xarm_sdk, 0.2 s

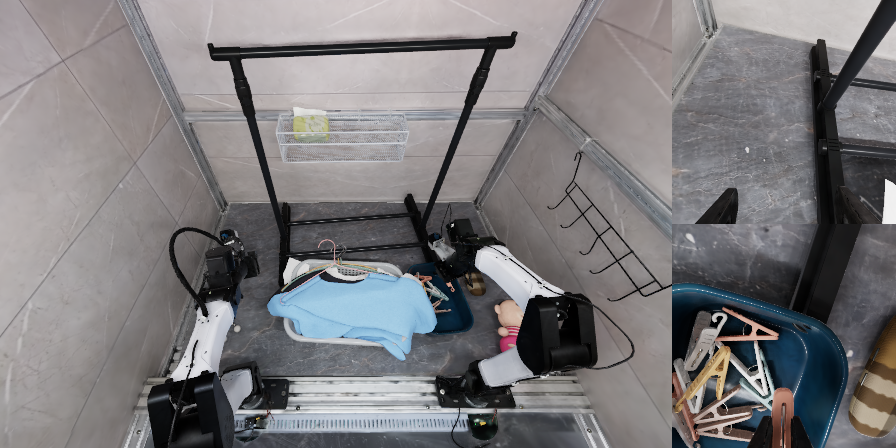R 322 -282 111, 28 -2 -96, 38 -91 13, 12. L 341 352 181, 84 4 -54, 14 -98 14, 56. Camera -129 70 890, 65 0 -76, 0 -100 -1
right.set_servo_cartesian([321.7, -282.1, 111.0, 172.0, -14.2, 24.8])
right.set_gripper_position(114)
left.set_servo_cartesian([341.5, 352.1, 181.3, 165.3, -56.1, 20.2])
left.set_gripper_position(523)

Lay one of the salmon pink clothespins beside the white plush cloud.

right.set_servo_cartesian([320.9, -279.4, 123.5, 172.2, -15.7, 24.4])
right.set_gripper_position(0)
left.set_gripper_position(513)
